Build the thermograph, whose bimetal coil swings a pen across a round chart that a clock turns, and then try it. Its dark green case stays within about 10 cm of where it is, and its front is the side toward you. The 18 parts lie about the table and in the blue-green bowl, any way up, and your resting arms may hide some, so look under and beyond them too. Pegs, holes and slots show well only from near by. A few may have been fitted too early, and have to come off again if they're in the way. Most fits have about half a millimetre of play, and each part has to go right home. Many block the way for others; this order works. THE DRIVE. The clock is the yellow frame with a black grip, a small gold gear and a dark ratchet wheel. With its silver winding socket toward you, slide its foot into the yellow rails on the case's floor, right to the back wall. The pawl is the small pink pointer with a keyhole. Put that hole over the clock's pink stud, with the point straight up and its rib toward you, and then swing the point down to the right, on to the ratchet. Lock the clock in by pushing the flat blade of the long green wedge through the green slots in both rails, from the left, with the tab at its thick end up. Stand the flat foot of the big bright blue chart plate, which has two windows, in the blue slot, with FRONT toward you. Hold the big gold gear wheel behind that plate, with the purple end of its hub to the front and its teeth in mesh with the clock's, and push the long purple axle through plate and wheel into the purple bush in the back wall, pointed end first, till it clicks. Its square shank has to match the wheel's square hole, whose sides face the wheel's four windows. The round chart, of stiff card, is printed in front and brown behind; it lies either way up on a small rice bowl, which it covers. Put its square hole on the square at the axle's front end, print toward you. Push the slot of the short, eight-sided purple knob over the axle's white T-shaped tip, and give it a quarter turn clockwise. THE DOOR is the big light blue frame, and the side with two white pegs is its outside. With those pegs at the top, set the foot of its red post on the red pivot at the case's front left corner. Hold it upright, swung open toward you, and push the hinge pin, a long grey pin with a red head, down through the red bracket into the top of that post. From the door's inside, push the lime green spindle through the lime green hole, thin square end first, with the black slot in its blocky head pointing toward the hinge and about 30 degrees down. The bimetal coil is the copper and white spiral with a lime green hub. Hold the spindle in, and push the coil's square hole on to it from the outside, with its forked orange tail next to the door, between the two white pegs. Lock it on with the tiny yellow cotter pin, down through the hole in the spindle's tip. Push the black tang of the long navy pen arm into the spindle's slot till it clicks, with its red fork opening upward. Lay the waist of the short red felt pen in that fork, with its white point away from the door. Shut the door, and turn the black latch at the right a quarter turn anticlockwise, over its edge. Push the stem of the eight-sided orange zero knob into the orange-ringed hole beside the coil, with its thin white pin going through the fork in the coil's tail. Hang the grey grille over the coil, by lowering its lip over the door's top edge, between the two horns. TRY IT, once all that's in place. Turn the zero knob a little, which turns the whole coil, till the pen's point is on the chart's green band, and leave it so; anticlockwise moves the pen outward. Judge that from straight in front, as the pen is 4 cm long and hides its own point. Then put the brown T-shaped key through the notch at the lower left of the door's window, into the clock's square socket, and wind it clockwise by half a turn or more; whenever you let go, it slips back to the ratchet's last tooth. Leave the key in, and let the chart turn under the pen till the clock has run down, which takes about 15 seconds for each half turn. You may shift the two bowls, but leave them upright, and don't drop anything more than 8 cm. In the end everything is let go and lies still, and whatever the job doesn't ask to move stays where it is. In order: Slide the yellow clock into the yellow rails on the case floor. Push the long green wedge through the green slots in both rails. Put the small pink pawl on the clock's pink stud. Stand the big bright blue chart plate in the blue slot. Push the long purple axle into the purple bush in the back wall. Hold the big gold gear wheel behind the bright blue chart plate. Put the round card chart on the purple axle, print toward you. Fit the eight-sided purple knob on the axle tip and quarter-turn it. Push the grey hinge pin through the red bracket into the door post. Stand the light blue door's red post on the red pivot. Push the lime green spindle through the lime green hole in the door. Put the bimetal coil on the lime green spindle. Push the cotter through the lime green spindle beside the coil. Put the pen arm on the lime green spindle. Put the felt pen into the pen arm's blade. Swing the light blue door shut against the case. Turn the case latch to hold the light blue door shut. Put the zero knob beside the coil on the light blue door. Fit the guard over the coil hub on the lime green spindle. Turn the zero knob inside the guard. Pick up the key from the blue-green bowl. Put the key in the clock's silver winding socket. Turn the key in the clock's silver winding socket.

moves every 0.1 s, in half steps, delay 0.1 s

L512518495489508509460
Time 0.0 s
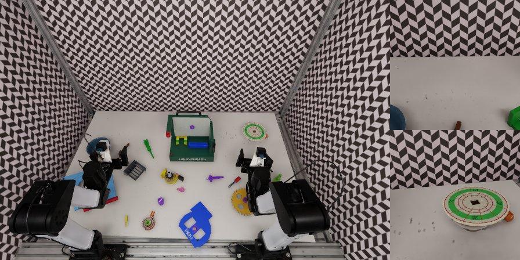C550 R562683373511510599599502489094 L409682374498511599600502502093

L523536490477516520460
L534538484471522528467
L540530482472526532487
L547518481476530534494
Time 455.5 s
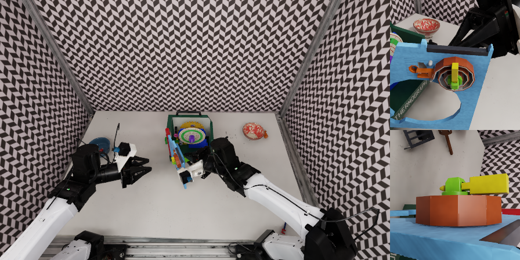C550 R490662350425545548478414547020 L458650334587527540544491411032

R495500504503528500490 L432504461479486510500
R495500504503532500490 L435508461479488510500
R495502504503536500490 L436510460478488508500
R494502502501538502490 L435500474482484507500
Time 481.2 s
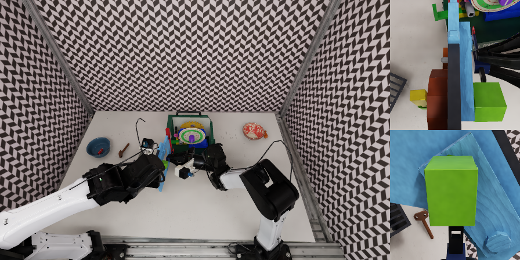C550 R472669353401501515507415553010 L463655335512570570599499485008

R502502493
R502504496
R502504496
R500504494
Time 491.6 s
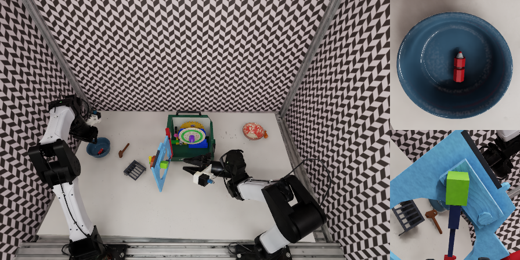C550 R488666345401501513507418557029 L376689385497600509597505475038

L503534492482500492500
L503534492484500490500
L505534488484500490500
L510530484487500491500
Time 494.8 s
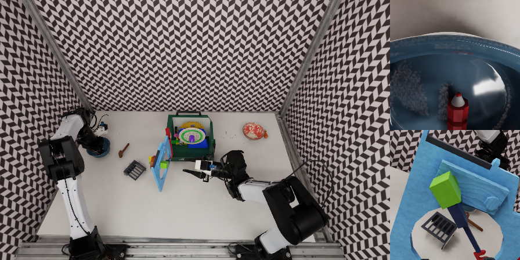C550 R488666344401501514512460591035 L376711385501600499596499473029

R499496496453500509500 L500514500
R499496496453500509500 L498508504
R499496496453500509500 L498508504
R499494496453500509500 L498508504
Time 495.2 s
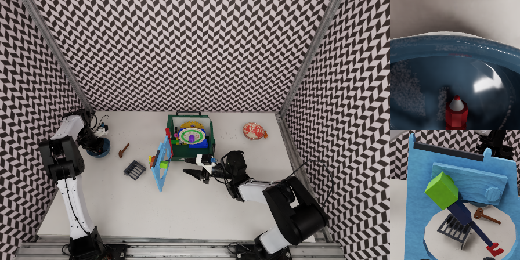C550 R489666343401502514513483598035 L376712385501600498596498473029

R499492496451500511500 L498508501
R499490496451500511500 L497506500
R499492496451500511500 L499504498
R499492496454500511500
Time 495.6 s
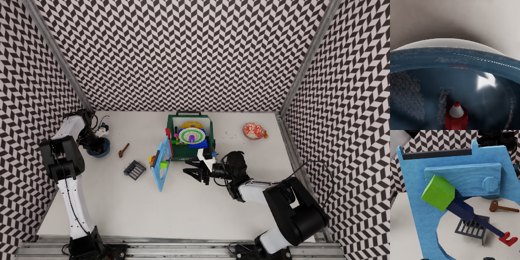C550 R489667343401502514514509599035 L376713385501600499596499473029

R499492496454500511500
R499492496454500511500
R499490496454500511500
R499490496454500511500
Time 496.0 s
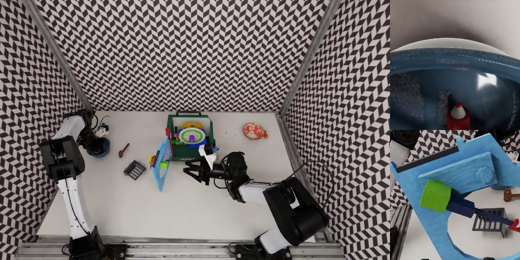C550 R489667342401502514513534593035 L376713385500600498596500473029

R499490496454500511500
R499490496458500510500
R499490496463500509500
R497490497472500508500
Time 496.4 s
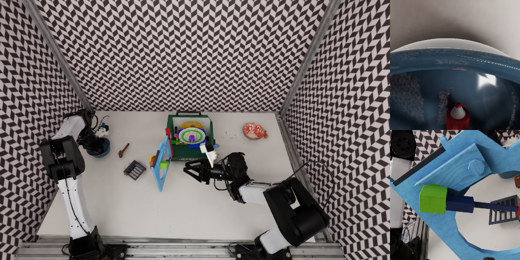C550 R489667342401502514512557581035 L376713385500600498596500473029

R497492497481500506500
R497492497491500505500
R499492498
R499492498
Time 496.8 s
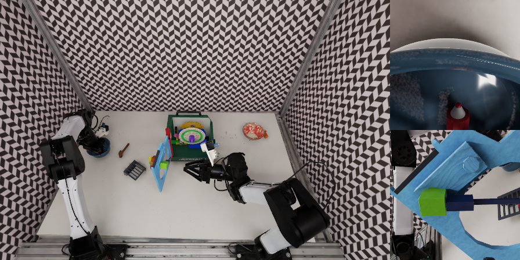C550 R489667342401502514511567573035 L376713385500600498596500473029

R497490500505500503500
R497490500507500502500
R497492500507500502500
R497494500
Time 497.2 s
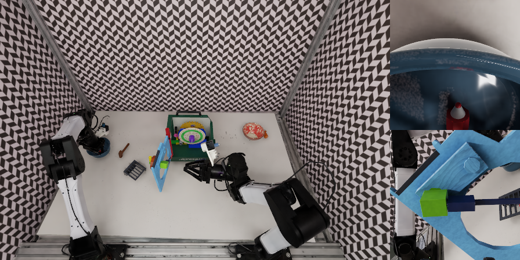C550 R489666342401501514511567573035 L376713385500600498596500473029

R497496500
hold
hold
hold
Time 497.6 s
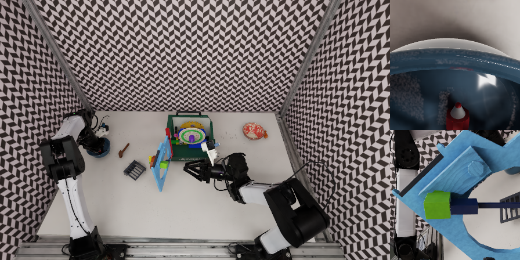C550 R489665342401500514510566574035 L376713385500600498596500473029

hold
hold
L500500500497500500471
L500500500497500500471
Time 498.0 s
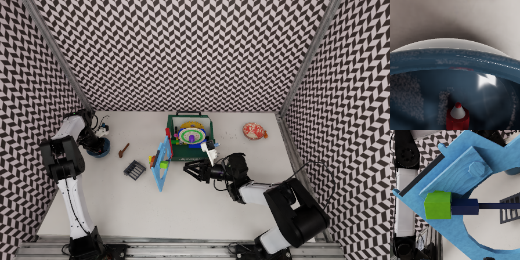C550 R489665341401500514510565575035 L376713385500600498596500473020

L498500501500500500489
L498498501500500500489
L498500501500500500489
hold
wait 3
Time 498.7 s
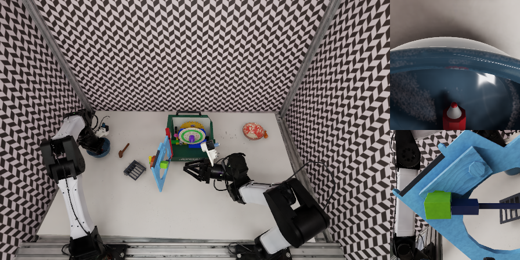C550 R489665341401500514510565575035 L376713385500600497596499473012

L501470492497500500490
L503442482493500498490
L503442482493500498490
L498436501504502505490
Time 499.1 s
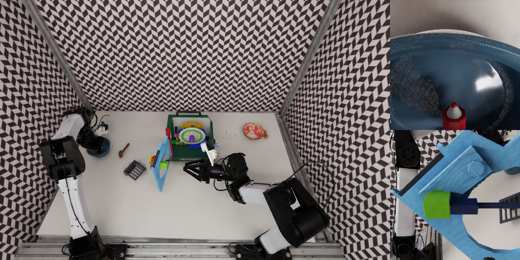C550 R489666342401500514510565575035 L376709385500600497596499473012

L494436518513504509490
L489428536525504513490
L510416523531512518490
L530404504537518521490
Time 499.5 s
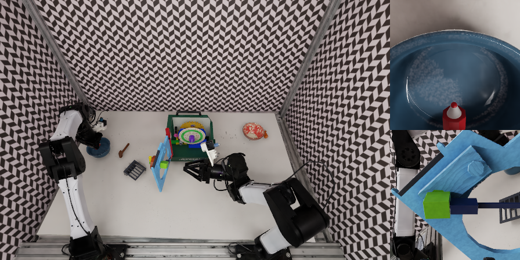C550 R489666342401500514510565575035 L375704387498600500596502471012

L531410497533516519490
L534402502540518521490
L534410505544518523490
L526440499533514519490
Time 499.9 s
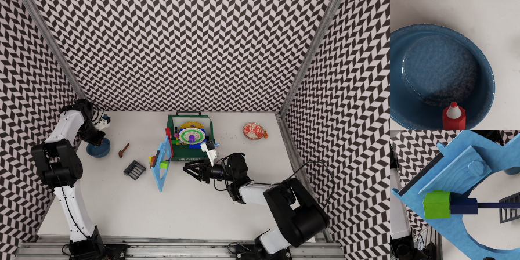C550 R489666342401500514510565575035 L382694384490599512592513463012

L528430499537516521490
L534422505542518524490
L543416492545522527490
L547402493550524528490
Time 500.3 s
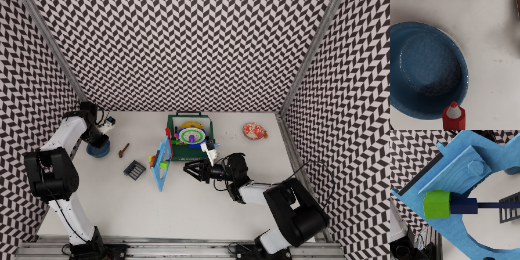C550 R489666342401500514510565575035 L389688379484596523586525456012

L546398498555524529490
L544400499555522529490
L544406499552522529490
L546406498553522528490
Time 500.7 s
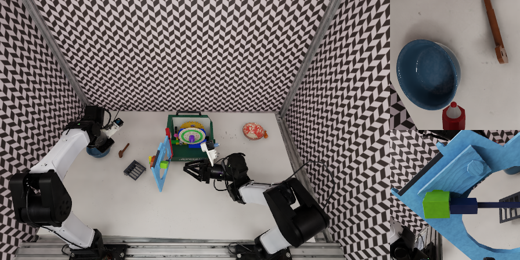C550 R489666342401500514510566575035 L399677375477587544574545450012

L544406496553520528490
L544402493553520528490
L546398495555520527490
L544398493555520527490
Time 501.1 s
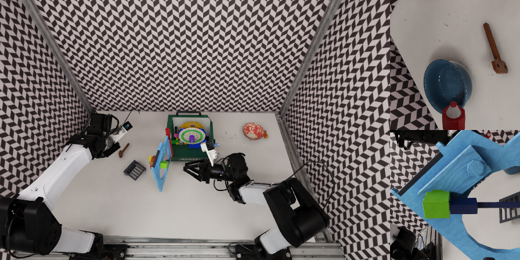C550 R489666342401500514510566575035 L409668372475574562559563449012

R502506499489498499500 L545400490556520525490
R500514497480498499500 L545398490556520525490
R488494510467494499500 L546396489558520524490
R476474524462490501500 L548392488558520524490
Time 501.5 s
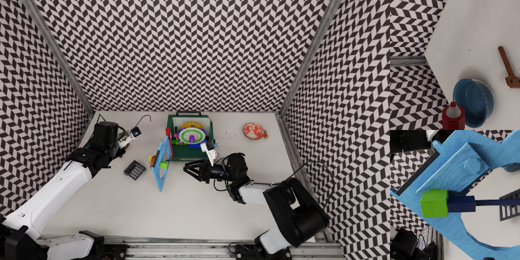C550 R489667342401501514511569572035 L418659369477557579542579455012

R462444536456486504500 L548392485558522521490
R455432536451484505500 L548392482558522521490
R455432531447482503500 L548390479558520518490
R457434527443480502500 L550388478558522518490
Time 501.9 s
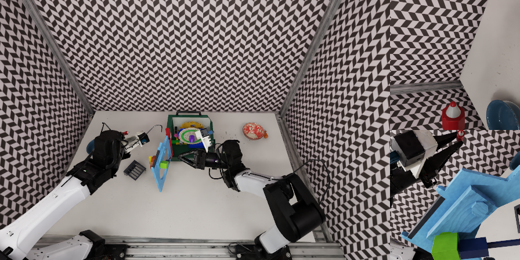C550 R483656349400499510505580560035 L428649366485537592523591467012

R460434524445480500500 L550388475557522517490
R462430520445480500500 L547390472557522517490
R466432513448480498500 L549390468557522514490
R470438508448480498500 L549390465557522514490
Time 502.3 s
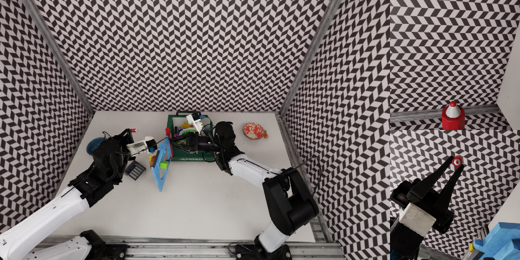C550 R476642355400498502499591542035 L439639363497517598507598483012

R476448503454482495500 L543400468552520511490
R482458500459484496500 L532410470546516508490
R485466497468486496500 L520422472539514503490
R490476498476490497500 L510434475533510498490
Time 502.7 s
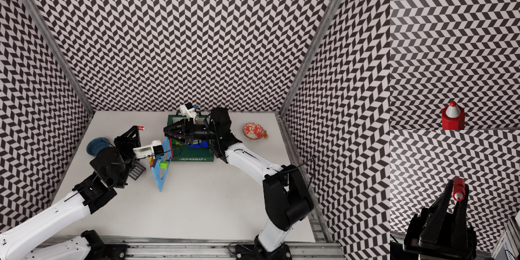C550 R472632357400497495496597525035 L447631360507501600494600500012

R492480497482492497500 L507444478527510495490
R493480498489492499500 L504452478523508490490
R493480498493494501500 L503458479521508490490
R495480497496494501500 L501460480518506490490
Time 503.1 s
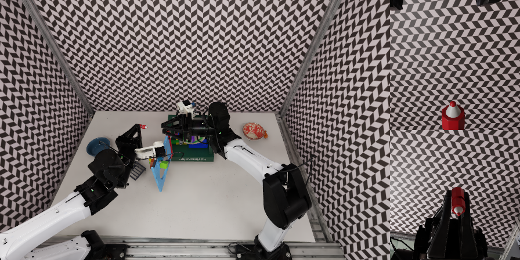C550 R470628358400497493496598517035 L450628359511495599490599506012

R496480495496494501500 L500462482518506490490
R495478497497494500500 L500462482516506488490
R496478498498494501500 L500464482516506488490
R497486497 L498466483516506488490
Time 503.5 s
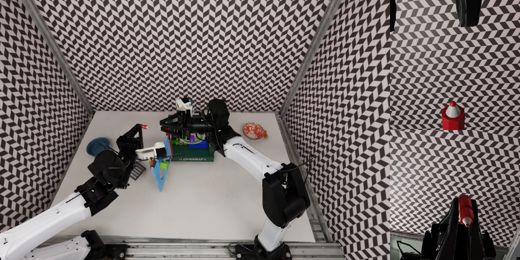C550 R470625358400496492495599516035 L451627358513493599489599508012

R499494496 L496466483515506487490
R499498496 L493468485514504488490
R499498496 L493470485514504488490
R499496496 L493470485514504488490
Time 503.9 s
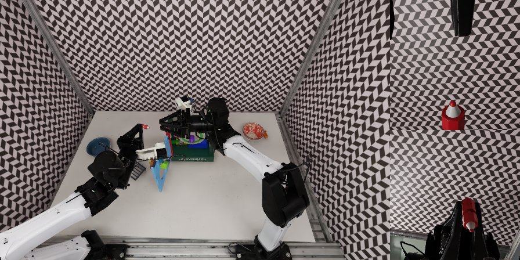C550 R469624358400496491495599515035 L452627358514492599489599509012

R500496497 L491470487512502487490
L492474491509502489490
L496484495506500492490
L499494498
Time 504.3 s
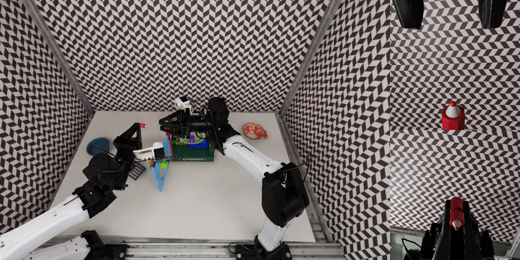C550 R469624357401496489495599515035 L451623356515486598494599515012

hold
L501506502
L501506502
L501506502
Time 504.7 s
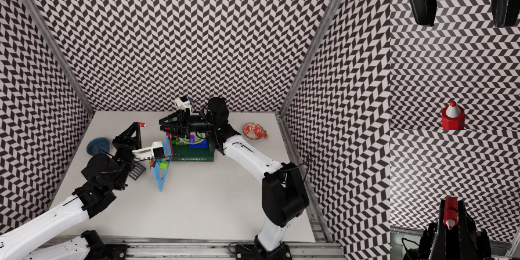C550 R469624357401496489495599515035 L451622356515485598495599516012

L501504502
L500504503
L500504503
L500504503
L500504503
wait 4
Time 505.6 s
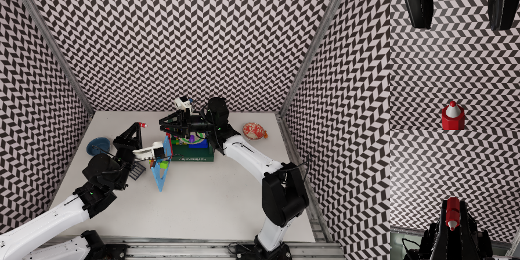C550 R469624357401496489495599515035 L451623356515485598495599515012

R477498501500502497494
R462498501499502496494
R460500503498502494500
R464506502498504494500
R470510505498504494500
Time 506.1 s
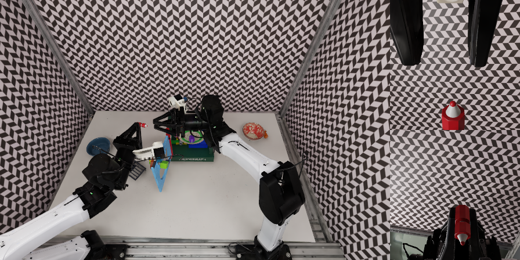C550 R464622356401497487495599516030 L451623356515485598495599515012

R476508505499504496500
R477508504
R481508503
R481508503
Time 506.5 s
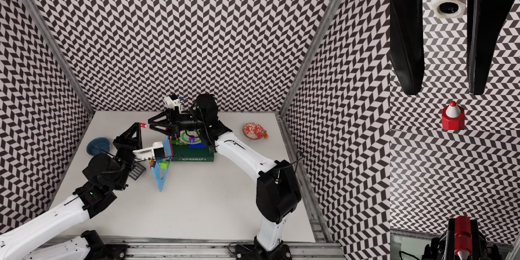C550 R461622356401498488496599515030 L451623356515486598495599515012

R480508501
R480508501
R480508501
R484506503
